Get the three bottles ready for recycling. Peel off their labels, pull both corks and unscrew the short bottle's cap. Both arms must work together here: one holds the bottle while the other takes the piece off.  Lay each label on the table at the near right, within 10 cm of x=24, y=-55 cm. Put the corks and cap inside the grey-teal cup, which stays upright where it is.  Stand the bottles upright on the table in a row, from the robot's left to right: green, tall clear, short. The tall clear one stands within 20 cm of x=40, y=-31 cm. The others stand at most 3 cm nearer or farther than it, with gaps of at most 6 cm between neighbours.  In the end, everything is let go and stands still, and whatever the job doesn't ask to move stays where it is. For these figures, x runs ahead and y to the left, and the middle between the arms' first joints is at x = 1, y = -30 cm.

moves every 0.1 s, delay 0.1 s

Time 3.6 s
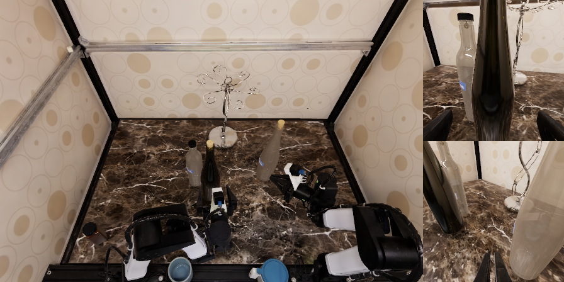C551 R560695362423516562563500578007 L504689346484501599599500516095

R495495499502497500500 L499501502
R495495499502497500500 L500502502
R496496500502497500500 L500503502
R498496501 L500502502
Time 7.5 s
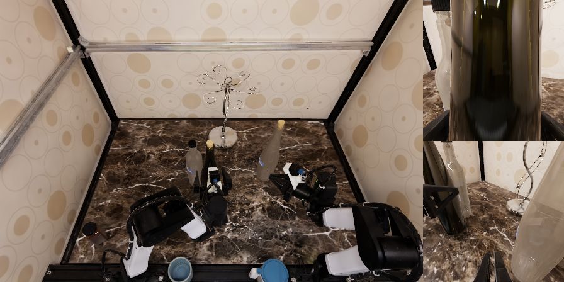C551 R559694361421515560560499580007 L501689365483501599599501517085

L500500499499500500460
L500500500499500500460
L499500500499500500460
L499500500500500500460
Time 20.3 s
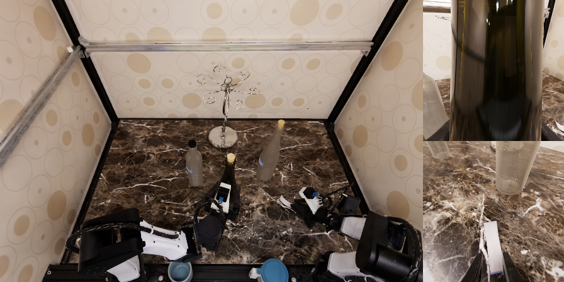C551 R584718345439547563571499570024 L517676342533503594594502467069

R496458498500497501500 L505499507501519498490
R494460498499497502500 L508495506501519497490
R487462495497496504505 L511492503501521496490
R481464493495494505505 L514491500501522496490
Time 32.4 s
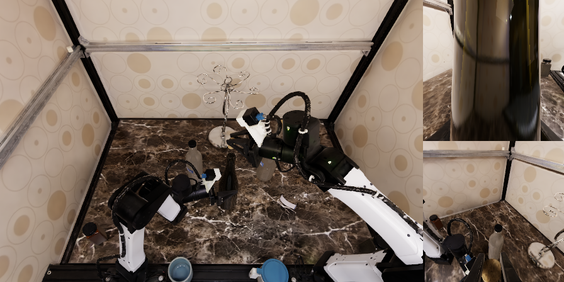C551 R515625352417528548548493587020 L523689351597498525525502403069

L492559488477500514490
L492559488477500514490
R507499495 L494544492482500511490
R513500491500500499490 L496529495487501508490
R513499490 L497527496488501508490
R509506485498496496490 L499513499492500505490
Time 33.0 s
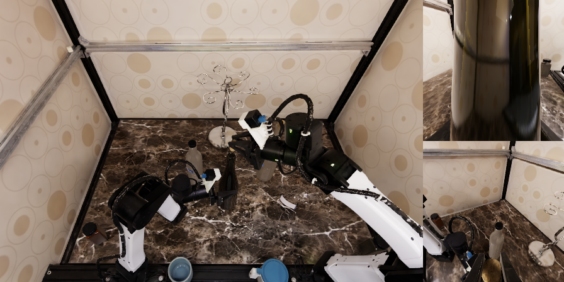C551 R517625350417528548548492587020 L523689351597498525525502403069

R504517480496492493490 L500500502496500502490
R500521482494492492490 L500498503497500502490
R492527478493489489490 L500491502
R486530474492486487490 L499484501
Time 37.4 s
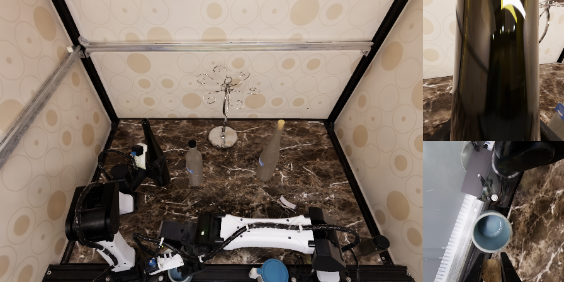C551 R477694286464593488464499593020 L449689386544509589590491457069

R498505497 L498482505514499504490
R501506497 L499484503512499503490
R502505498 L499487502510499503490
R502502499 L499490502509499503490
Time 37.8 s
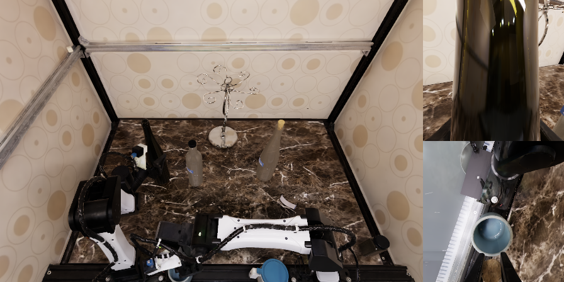C551 R476695286465593487465500594020 L449689387544504590590495457069

L499493501508499503490
L500494501507499502490
L500494500505499502490
L500494500504499502490
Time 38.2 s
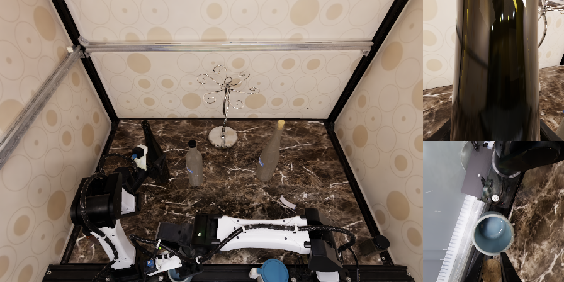C551 R476696286466593487465500594020 L448689387544501590590497457069

L500494500503499501490
L500494500503499501490
L500494500503499501490
L500494500503499501490
L500494500503499501490
L499494500503499501490
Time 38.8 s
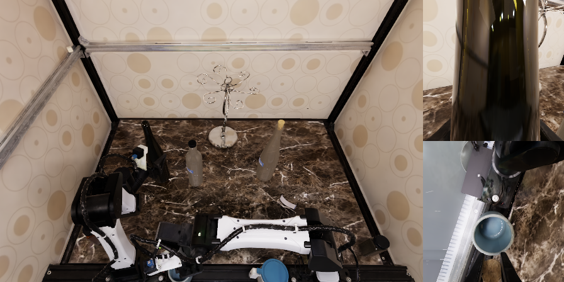C551 R476696286466593487465500594020 L449689387543501590590498457069

L499494500503500501490
L499494500503500501490
L499494500503500501490
L499494500
L500494500
L500494500
L500494500
L500494500
L500494500
L501494500
L500494501
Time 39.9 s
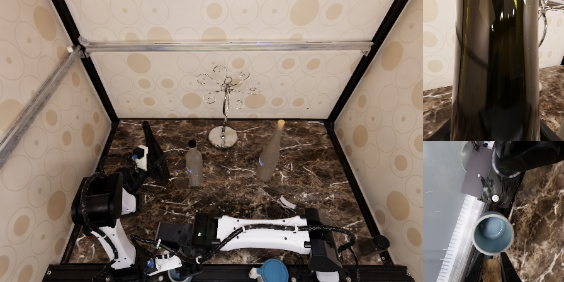C551 R476696286466593487465500594020 L449689387543500590590499457069

L500494501
L500495501
L501495500
L501495500
L500495501
L500495501
R495509498 L500497500
R490518497 L500499500
R488528496
R488533496
R493533497
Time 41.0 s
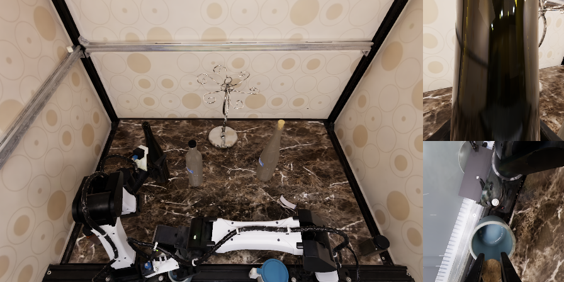C551 R474700285466593487465500594020 L449689387543499590590500457069

R497532499
R500528499 L501499500500500500526
R500525500 L501499500500500500526
R500517500 L500499500500500500523
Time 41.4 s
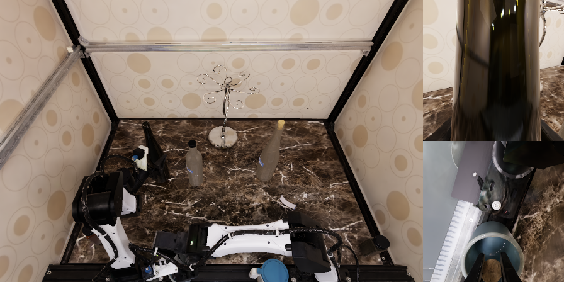C551 R473709285466593487464500593020 L449688387543498590590500457082

R500512500 L500503501
R501508500500501500514 L500505501497500499500
R502507500500501499509 L500505501497500499500
R504508499500501498507 L500505501497500499500
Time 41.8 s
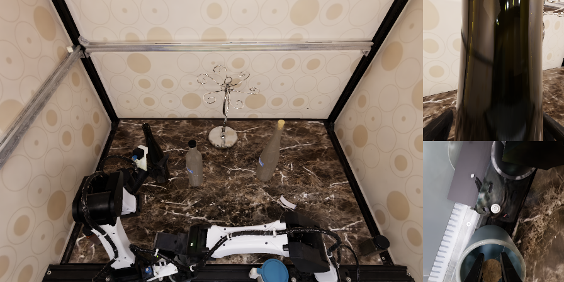C551 R472710285465593487464499593025 L449687387543497590590501457094

R505508499 L500505500
R505507500 L500503500
R503505500 L499502500
R501502500
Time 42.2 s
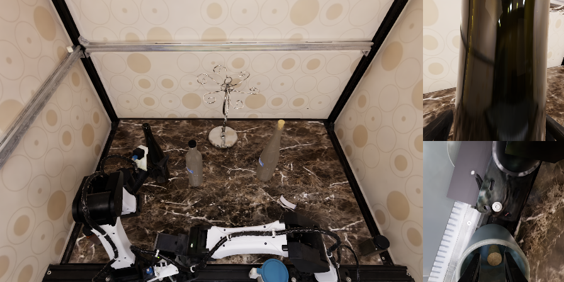C551 R473712284466593487465500594029 L449689387543499590590500457094

L497496493
L494492487
R500495501 L489486475
R500491501 L485483465
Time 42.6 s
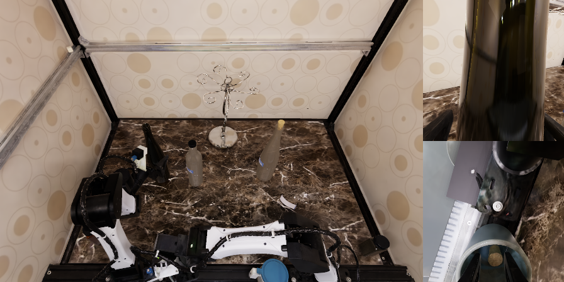C551 R473712284466593487465501594029 L447687385542499591591500458094

R500490501 L489488470
R500475501 L495491469498501499500
R498460501 L499495467496500499500
R501448505500500504500 L513501468495494498500
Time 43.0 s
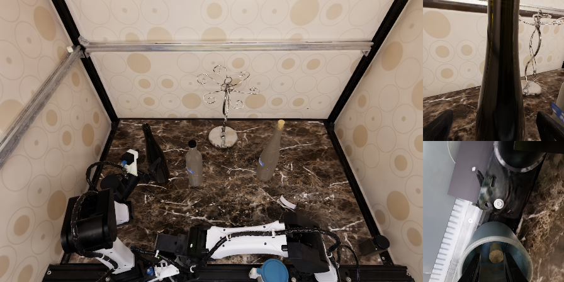C551 R473711284468594487465501594029 L443680376540496592592502460094

R508445509499501505500 L526504474496489499500
R514456509499501504500 L524512486495489498500
R519460516498502509488 L521517491494485499500
R523465525496503514488 L517517495494479500500
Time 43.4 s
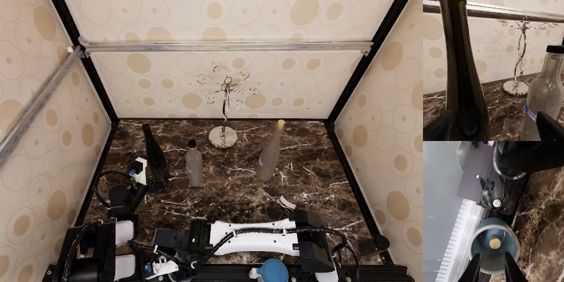C551 R474701285466593487466501594026 L453678367537496593593501463094

R528471530495504516493 L525515492495479500500
R524472531496504519491 L523512492497478501500
R519472529496502522492 L516512493497475501500
R518473527497501523500 L515512493498475502500
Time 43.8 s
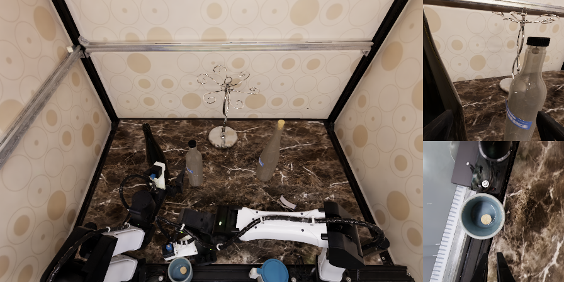C551 R486698294457589486473503596010 L468682364529501596596499471094

R518473529497501524500 L516507493500476501500
R518472530498502525500 L517499495503477500500
R517472528498501525500 L518494496504479498500
R516472526499500524500 L512493496504483498500
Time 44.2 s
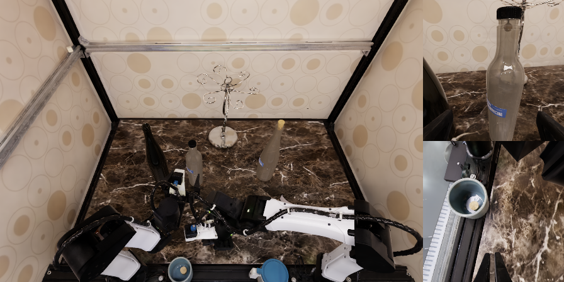C551 R496697304443580485480503598007 L480687360515506599599502485094

R513473523500499522500 L504494497504486498500
R511474519501498520500 L500496497503489498500
R509476515501498518500 L501498498502492499500
R507477512502498516500 L504498498501494499500
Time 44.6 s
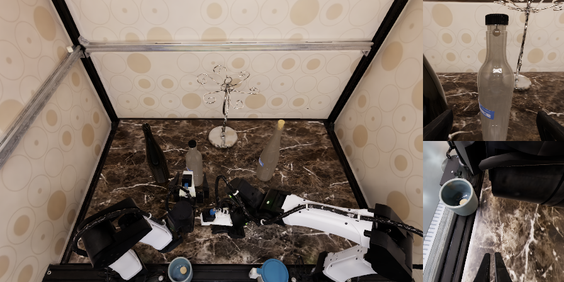C551 R503694312431571486484504599007 L484686359505503600600501495094

R503479506503497513500 L502499499501496500500
R502480505503497512500
R502481505503497511500 L499502500
R505482508502499510500
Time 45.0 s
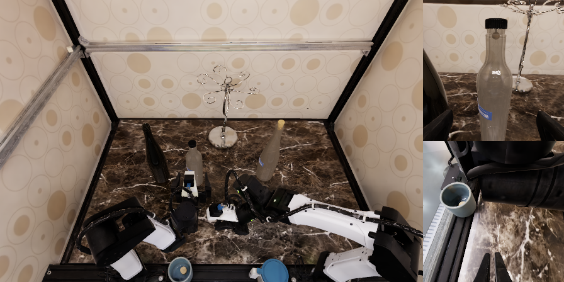C551 R505693314425565486484503599007 L485685359501502600600500499094

R505482508503499510500
R505482507503499510500
R505482507503498510500
R504483505503498509500
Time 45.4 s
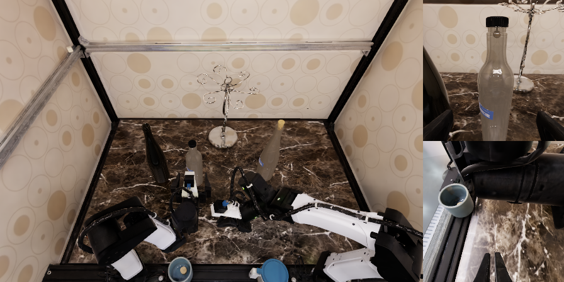C551 R507692316422562487486504599007 L485686359500502600600501500094

R502483503503498508500
R500484501504498507500
R500484501504498506500
R500485501504498505500
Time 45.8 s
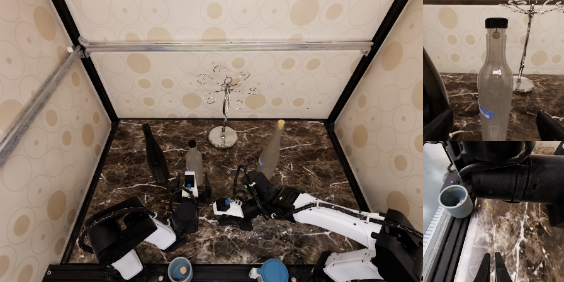C551 R508692317421560487486503599007 L485685359500501600600501500094

R500485501503498505500
R500487501503498505500
R500491501502499503500
R499495501
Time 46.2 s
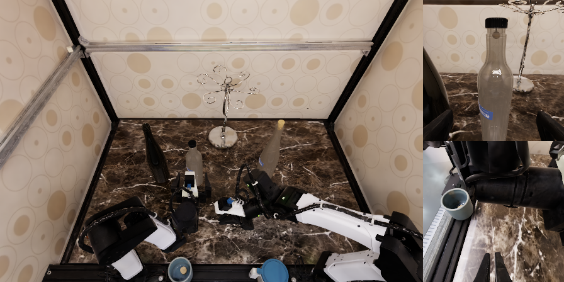C551 R508689317419557487484501599007 L485685359500502600600501500094

R499498501
hold
hold
hold
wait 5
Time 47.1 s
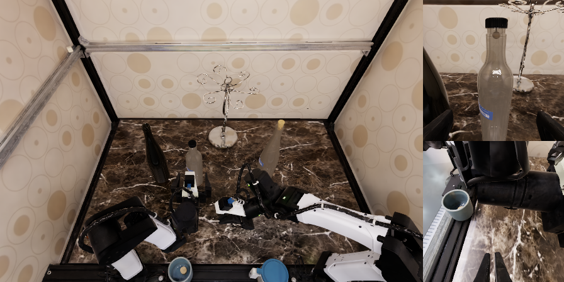C551 R508688317419557487484500599007 L485685359500502600600501500094

hold
hold
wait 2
L500500514
L501500527
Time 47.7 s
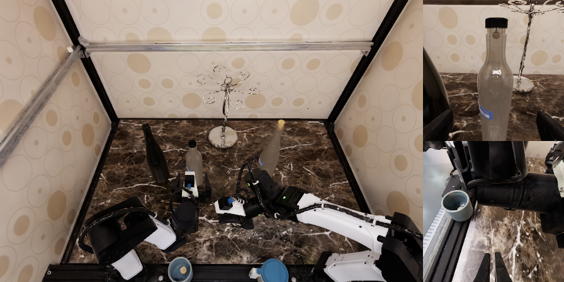C551 R508688317418556487484499599007 L485685359500501600600501500094

L501501525
L500502525
L501503523
L500502525
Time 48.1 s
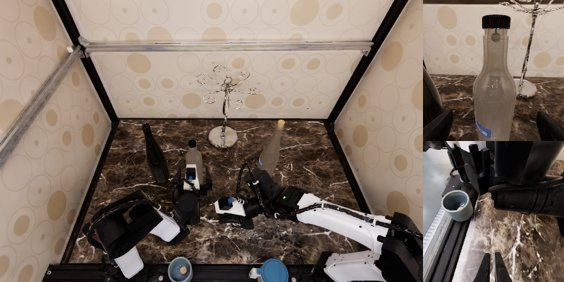C551 R508688317418556487484499599007 L485685366499501600600500501094

L501502523
L502502518
L501503512
L500502510
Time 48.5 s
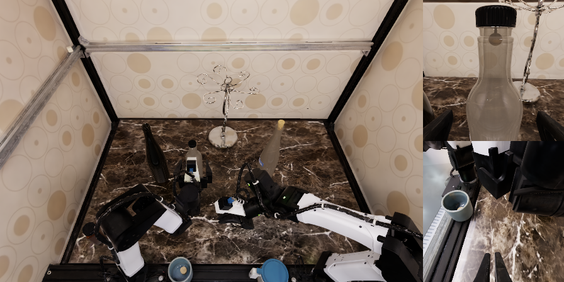C551 R508688317418556487484499599007 L486685373499501600600501501094

L499502509
L499502511
L499502512
L499502512
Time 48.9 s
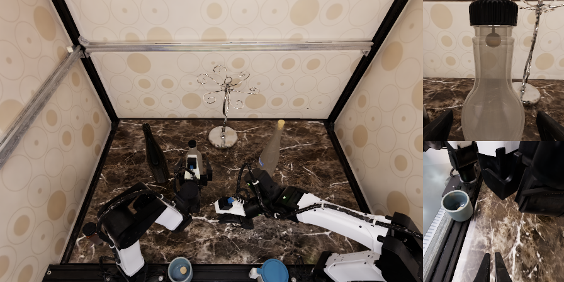C551 R508688317418556487484499599007 L486685376500501600600501500094

L499502510
L499502506
L498502504
L498502503
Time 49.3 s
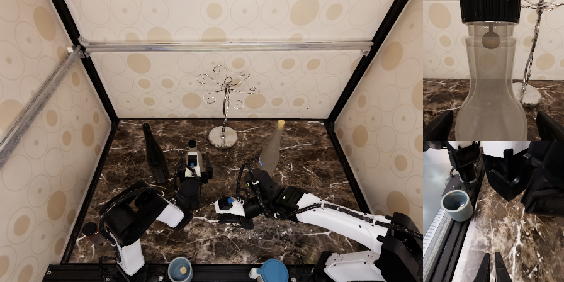C551 R508688317419556487484499599007 L486685378500501600600501500094

L498501503
L497501503
L498501502
hold
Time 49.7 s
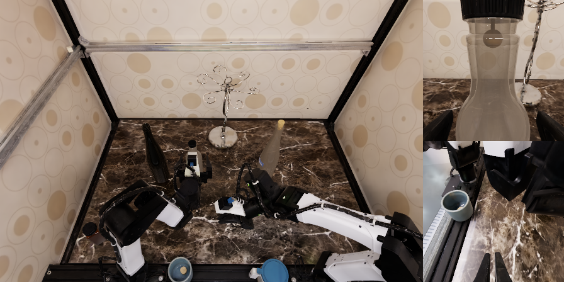C551 R508688317419556487484499599007 L486686378500502600600501500094

hold
hold
hold
hold
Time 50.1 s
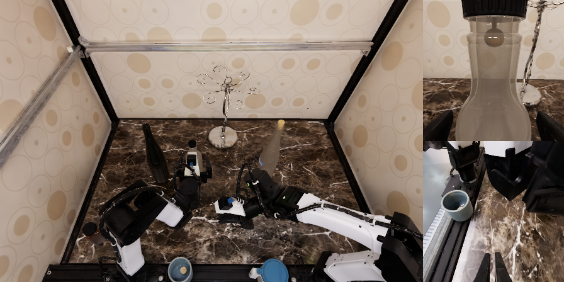C551 R508688317419557487484499599007 L486686378501502600600501499094

L499500500500500500460
L499500500500500500460
L500500500500500500460
L500500500500500500460
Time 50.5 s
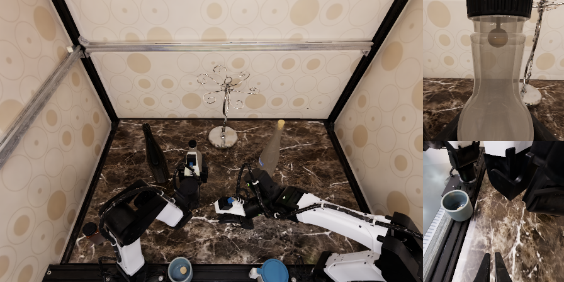C551 R508688317419557487484499599007 L486686379500502600600501500063

L500500499500500500460
L500500499500500500460
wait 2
L501492500501500499490
L501484500503500498490
L502470500503500498490
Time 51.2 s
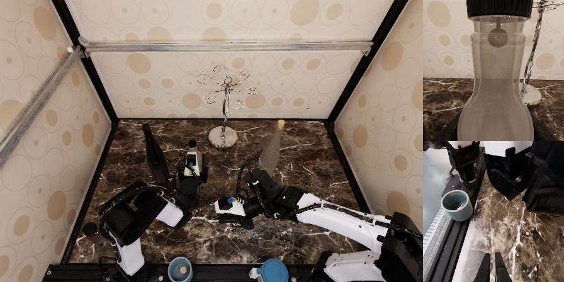C551 R508688317419557487484499599007 L486686379500502600600501500063

L503455499504500497490
L503455499505500496490
L513451492507504494490
L523454486507507494490
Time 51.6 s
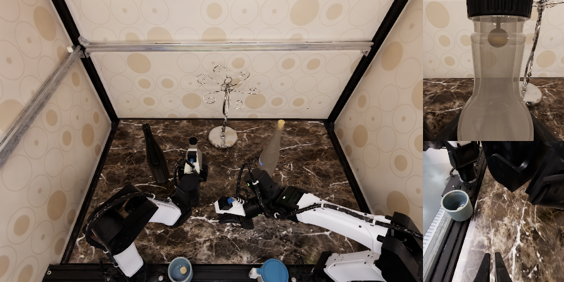C551 R508688317419557487484499599007 L486682379501506600600503499063

L534461476507514494490
L538464472507519493490
L527467479508515492490
L521471478507517492490
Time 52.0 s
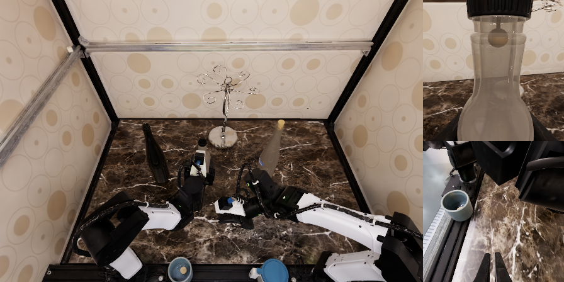C551 R508688317419557487484499599007 L495679372514507599599504486063

L521474476506520492490
L523473472506524492490
L527469470507527491490
L527468470507529490490
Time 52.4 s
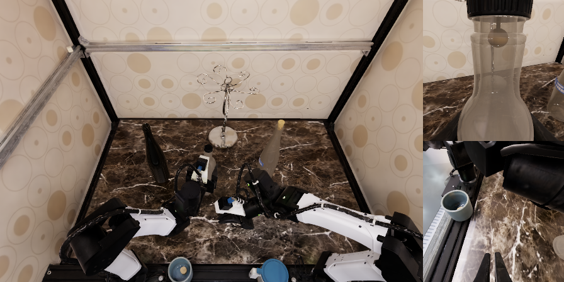C551 R508688317419557487484499599007 L500680366532510594595504468063

L526468470507529490490
R504499505499501504500 L524468470507530490490
R508498511499502508500 L522467471507529490490
R516496521498504516500 L520467472508529490490
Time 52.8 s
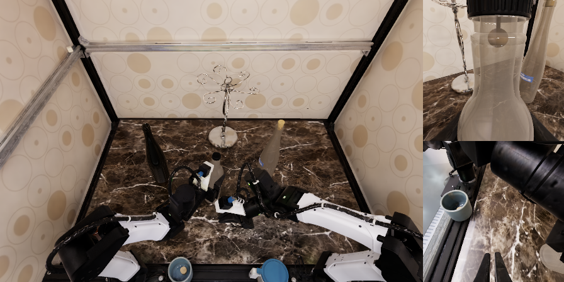C551 R509688319418556488485499599007 L507681358557512581582501443063

R522495524497505522500 L520466471508530490490
R524489526498504526500 L519466471508529490490
R522481527500502528500 L517464471509528490490
R514477519502499525500 L514463475510523490490
